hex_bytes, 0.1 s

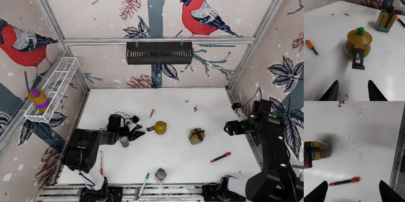R 421 694 389, -8 91 40, 98 1 18, 80. L -69 815 446, 85 43 32, 39 -9 -92, 46. Camera 883, -1 77 64, 100 1 0

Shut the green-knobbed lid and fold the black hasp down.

8008008008008008001D584D7F87C18F273378B7D5
